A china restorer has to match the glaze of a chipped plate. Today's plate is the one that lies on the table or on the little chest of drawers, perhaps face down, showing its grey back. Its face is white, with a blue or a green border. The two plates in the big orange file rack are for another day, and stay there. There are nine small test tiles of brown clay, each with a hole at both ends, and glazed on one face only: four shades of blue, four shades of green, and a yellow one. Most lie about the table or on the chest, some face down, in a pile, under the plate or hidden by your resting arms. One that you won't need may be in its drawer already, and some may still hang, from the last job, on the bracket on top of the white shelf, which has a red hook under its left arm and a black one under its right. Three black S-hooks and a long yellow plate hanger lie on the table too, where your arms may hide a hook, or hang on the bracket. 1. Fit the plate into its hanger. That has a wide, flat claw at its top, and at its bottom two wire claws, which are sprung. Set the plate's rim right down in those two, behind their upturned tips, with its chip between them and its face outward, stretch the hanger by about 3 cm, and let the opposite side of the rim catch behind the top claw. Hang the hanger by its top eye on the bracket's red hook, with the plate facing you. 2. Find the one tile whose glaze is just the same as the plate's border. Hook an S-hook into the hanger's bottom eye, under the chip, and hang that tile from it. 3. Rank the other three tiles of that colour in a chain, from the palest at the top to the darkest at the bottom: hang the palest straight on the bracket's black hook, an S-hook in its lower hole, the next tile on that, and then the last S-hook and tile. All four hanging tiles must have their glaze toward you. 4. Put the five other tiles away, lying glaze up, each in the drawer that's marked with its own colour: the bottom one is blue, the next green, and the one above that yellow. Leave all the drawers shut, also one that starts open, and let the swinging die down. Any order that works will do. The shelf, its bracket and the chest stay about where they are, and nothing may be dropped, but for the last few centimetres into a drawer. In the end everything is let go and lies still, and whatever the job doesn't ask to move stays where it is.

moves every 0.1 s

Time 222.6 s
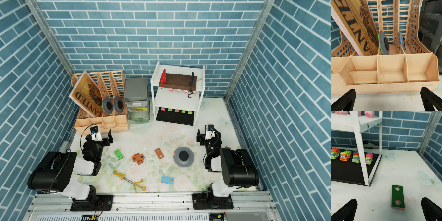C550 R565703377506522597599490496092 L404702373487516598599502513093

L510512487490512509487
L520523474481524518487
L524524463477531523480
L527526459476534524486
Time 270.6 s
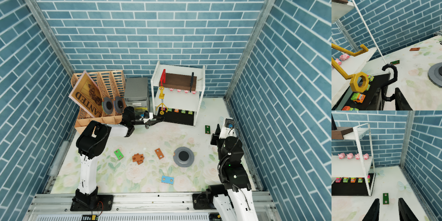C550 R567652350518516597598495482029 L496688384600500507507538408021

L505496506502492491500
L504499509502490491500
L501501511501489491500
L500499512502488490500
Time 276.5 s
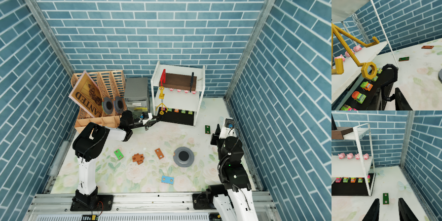C550 R567652350518516597598495482029 L493689386597500525524535409021

L500497499
hold
hold
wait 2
L499500504500504500500
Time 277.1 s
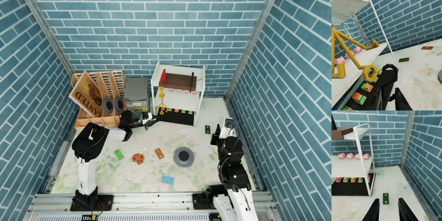C550 R567652350518516597598495482029 L493688386597500525523535409021

L499500507500507500500
L500500507500507500500
L500502508499504500500
L499510508497502501500
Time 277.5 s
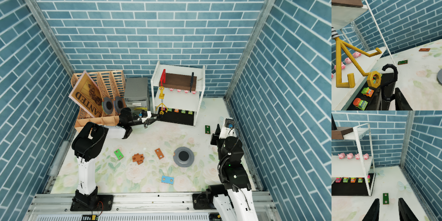C550 R567652350518516597598495482029 L493685386598498519518537409021

L500511510497502501500
L499510514
L498509517
L498509517
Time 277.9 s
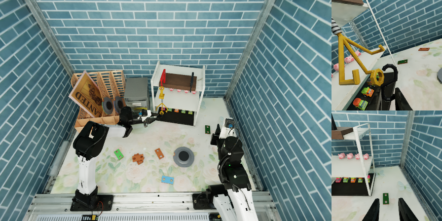C550 R567652350518516597598495482029 L492686388598499518517537409021

L498509516
L498509516
L499508515
L499508514
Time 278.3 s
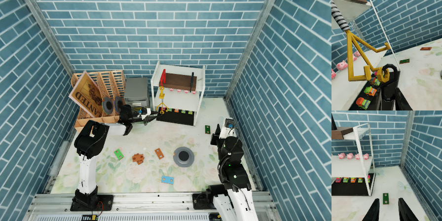C550 R567652350518516597598495482029 L492685391598499518517537409021

L499509510
L499510508
L500511507
L500513507
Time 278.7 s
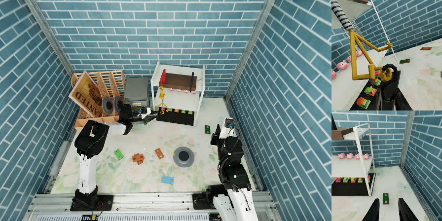C550 R567652350518516597598495482029 L492685392598499517517537409021

L500514506
L500514505
L500508504
L500506504
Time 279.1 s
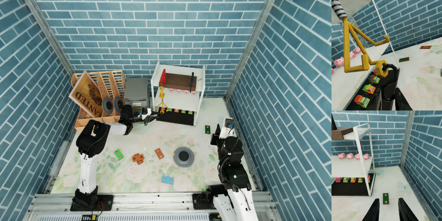C550 R567652350518516597598495482029 L492688392598500517516535408021

L500505503
L500505503
L500504503
L500504503
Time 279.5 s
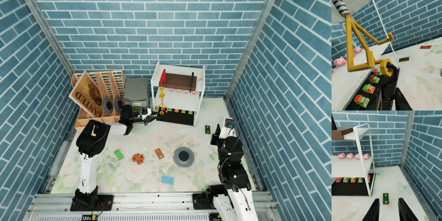C550 R567652350518516597598495482029 L492689392598500517516535408021

L500504503
L500501503
L500499502
hold
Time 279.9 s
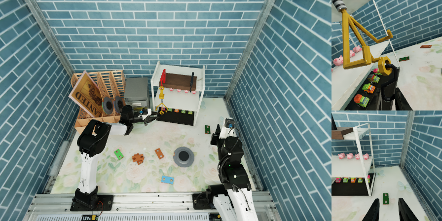C550 R567652350518516597598495482029 L492690393598500517516535408021

hold
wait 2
L500499501501499500532
L500500501501499500532
L500500501501499500519
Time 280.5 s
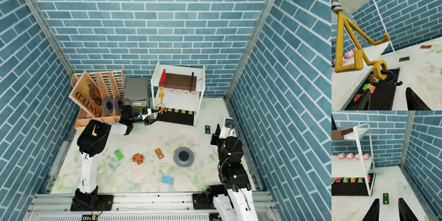C550 R567652350518516597598495482029 L492690393598500517516535408051

hold
hold
hold
hold
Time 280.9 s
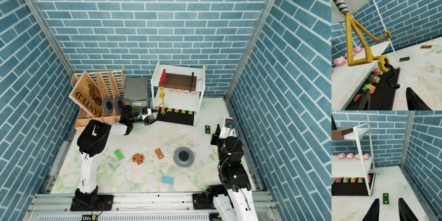C550 R567652350518516597598495482029 L492689393598499518517535408052

hold
hold
hold
hold
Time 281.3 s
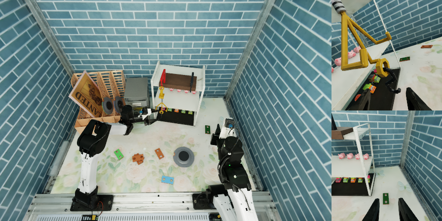C550 R567652350518516597598495482029 L492689393598499518517536408052

R489503499496484500500 L484505496498499501500
R478506498491467500500 L468509494496498502500
R480506496488461500500 L475513475488491511509
R474507495487456501500 L492506457482486519509
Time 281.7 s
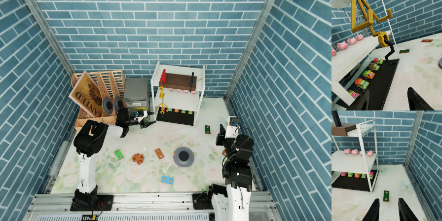C550 R570652350504523597600494497029 L484696391596507525522528407058

R476508497487458503500 L514493442479483524515
R482506498488462504500 L527493438477481527511
R482503497492471504500 L525508441473478529514
R480503494496479503500 L518525444469475532509
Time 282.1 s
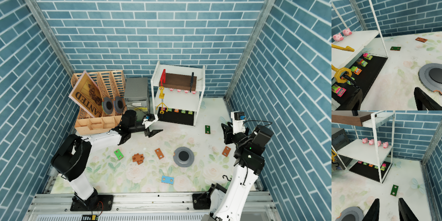C550 R571653352478535591597499524029 L495687371588532535530519406076

R480504491499487502500 L514535448468473533506
R484501491500492501500 L515533450469472533500
R489501494500494501500 L517528455472472531500
R492502496499496502500 L517528458474472530500
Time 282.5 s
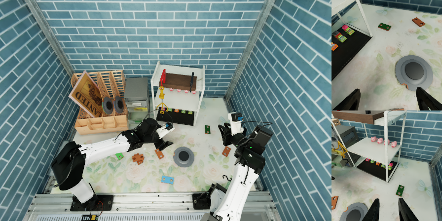C550 R567653351470535589595499532029 L508693354568564537544505410080

R495502497499497502500 L517540463473473532500
R497501498 L516550464472473534500
L513549468474475532500
L509543470477477530500
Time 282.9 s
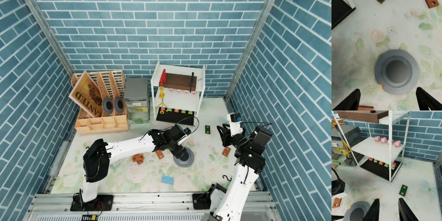C550 R566654350468535588594501534029 L520703345545584530558498419080

L508535477481481524500
L511528482484485519500
L501519486489489514500
L491511487492493511500
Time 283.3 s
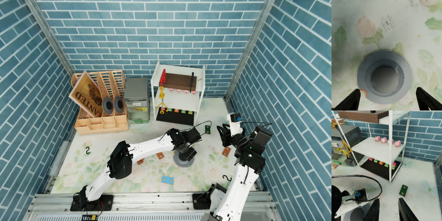C550 R566654350467535588594501534029 L530712342526594522570497429080

L483505487495495509500
L487500490497497506500
L491499492498498504500
L493499493499499504500
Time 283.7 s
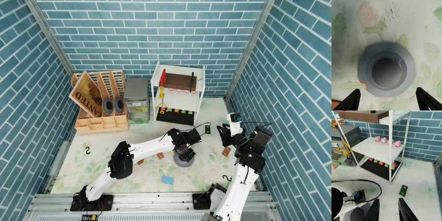C550 R566653350467535588594501534029 L527713340521596519572498431080

L495498494
L498497496
L499498498
hold
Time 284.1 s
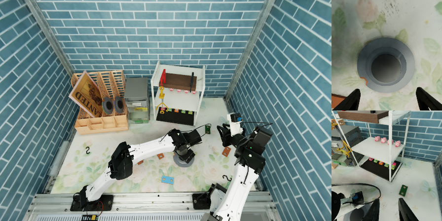C550 R566653350468535588594501534029 L526712338519596519572499431080

hold
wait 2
L503509505500499499500
L504518508
L505524510500498498500
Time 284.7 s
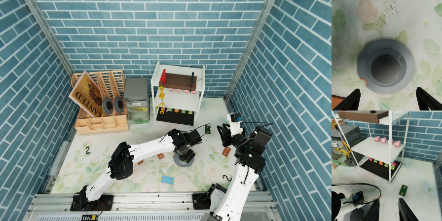C550 R566653350468535588594501534029 L527713339520596520573499431080

L504524508
L501527506499498501495
L500525507499498501495
L499525506
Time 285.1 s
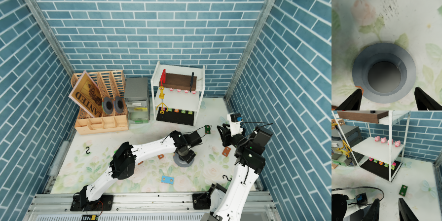C550 R566653350468535588594501534029 L528717340521596520573499432075

L498524506
L498523506
L497520506
L496521506498499502500
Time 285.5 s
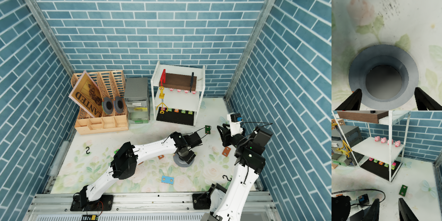C550 R566653350468535588594501534029 L529720340521596520573498432075

L495522505498499503500
L495521505498499503500
L496518504
L497512504
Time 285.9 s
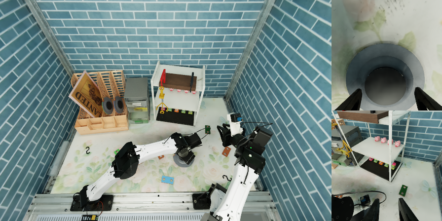C550 R566653350468535588594501534029 L528723340519596519573499432075

L497510504
L497509504
L497510504
L497509503
L497509501499500501495
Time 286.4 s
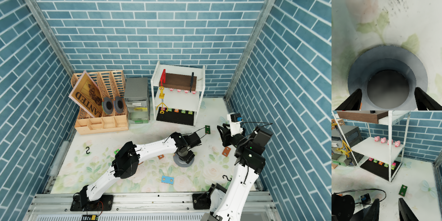C550 R566653350468535588594501534029 L528724342519596520574499433075

L498507499499500501495
L499503498499501500494
hold
hold
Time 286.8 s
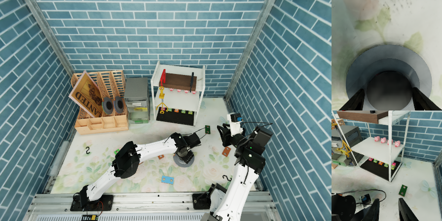C550 R566653350468535588594501534029 L528726342518596519574499433068

hold
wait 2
L500499499500500500495
L499499499500500501495
hold
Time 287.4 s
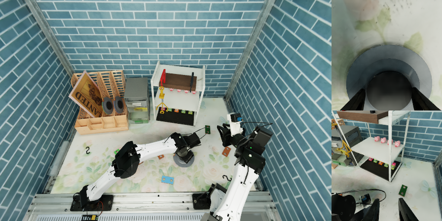C550 R566653350468535588594501534029 L528725342519596519574499433066

hold
hold
L500500499500500501495
hold
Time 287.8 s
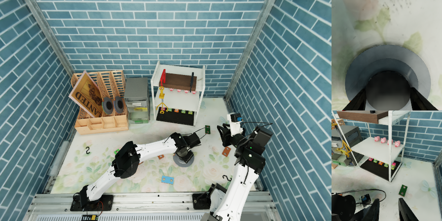C550 R566653350468535588594501534029 L528725342519596519574499433062

hold
hold
hold
L500500501500500500495
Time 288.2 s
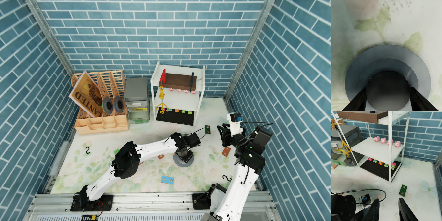C550 R566653350468535588594501534029 L528725342518597518574499433062

L500500501500500500505
hold
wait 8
L499481499500502500500
L496463499500505501500
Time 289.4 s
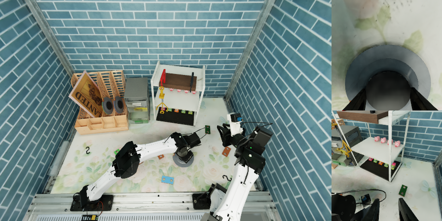C550 R566653350468535588594501534029 L527724341517597518573500432062

R500497502502500498500 L486453501503518500500
R501493503504500497500 L476450503505531499500
R487498502514493491500 L460455503506540500500
R472504501524486485500 L457451506507545498500
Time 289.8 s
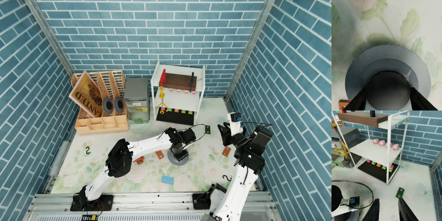C550 R565653351468530590593493535029 L516716341515598514553504415062

R460514498530480481500 L459450506508548495500
R457514498533478480500 L462453504508550495500
R458509499536478478500 L462458502508551495500
R459509499536478478500 L461461500507552496500
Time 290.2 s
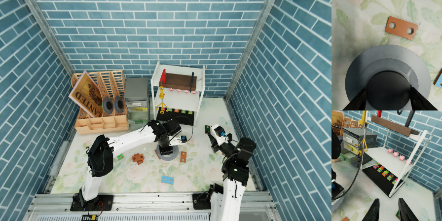C550 R552661350452511587580466549029 L501706345520598510511508401062

R458507497538478477505 L458462499507552497500
R458506495540479477505 L456462498506552497500
R458507493541479477500 L455463495506551498500
R458510493541480477500 L454464493505551498500
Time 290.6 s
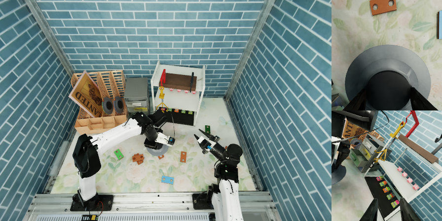C550 R538667349433496574558435549033 L486697349522597506466513407062

R459511492542480478500 L458467494504544498500
R458511490543480478500 L462469495504538497500
R459513489543480479500 L477476493502526496500
R459514487543480479500 L490479491502517495500
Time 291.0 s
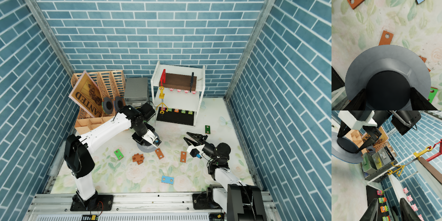C550 R525676350416491554534414538033 L475693351521598501439514422062

R459518486541480479500 L500482490501510494500
R459519486540480480500 L504482490501506494500
R460520489539479480500 L504482492501504493500
R461524491537479480500 L504482492501502493500
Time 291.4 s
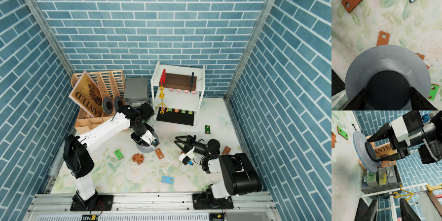C550 R512682347405494531510401510033 L474692350522598500434515426062

R463522492533480483500 L504484494501501494500
R464523492527481484500 L503490495500501496500
R476521493515487489500 L502498497
R488519493506493493500 L501502499
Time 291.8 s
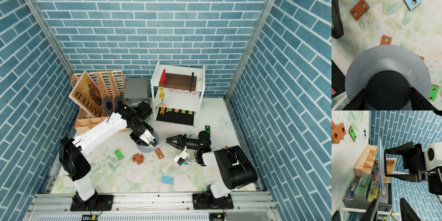C550 R502683347401499514499402481033 L475688349526596501434518427062

R497519493499497495500 L501502501
R498516494497498497500 L500502501
R498513494496498497500 L500502501
R498512494495498498500 L500502501
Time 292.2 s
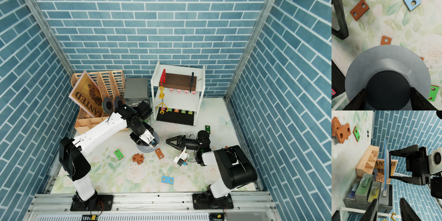C550 R501686346401501513496403478033 L475688348527596500434518427062

R499510495495498498500 L500502501
R499507496496499499500 L500502501
R500505497 L500502501
R500503497 L500502501
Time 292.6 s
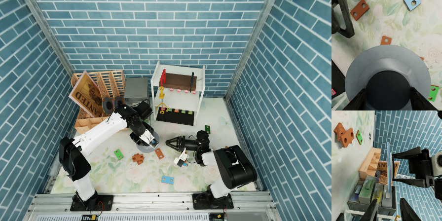C550 R501688345401503511495402481033 L475688349527596500434518427062

R500502499 L500502501
L500502501
L500502501
L500502501
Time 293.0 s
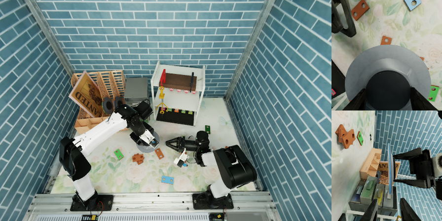C550 R501688345401503511495402482033 L475688349526596500434518427062

hold
hold
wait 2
R490498504501501500500
R483498506501502500500
